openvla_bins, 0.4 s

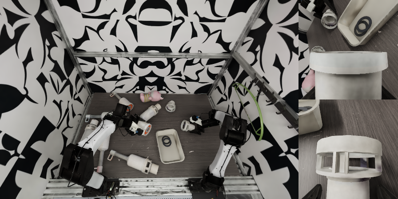R 322 214 976, -77 33 54, 14 -74 66, 75. L -53 172 817, 73 30 62, -41 91 5, 72. Camera 900, 4 -65 -76

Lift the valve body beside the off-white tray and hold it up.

128 128 128 128 128 128 210 128 128 127 128 129 128 167
